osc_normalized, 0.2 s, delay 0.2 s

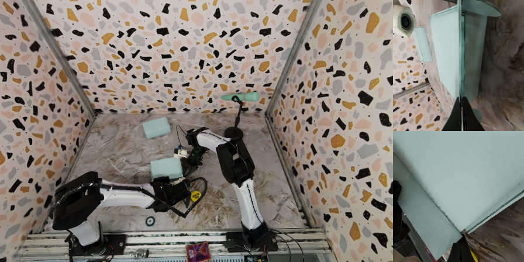R 276 -30 52, -44 46 -77, 52 -57 -64, 0. L 242 72 69, 78 19 -59, -58 -11 -81, 1. Camera -142 -67 858, 66 -3 -75, -2 -100 1

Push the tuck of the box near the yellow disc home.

[0.011, -0.031, 0.015, 0.000, 0.000, 0.000, 1.00, 0.000, 0.000, 0.000, 0.000, 0.000, 0.000, 1.00]
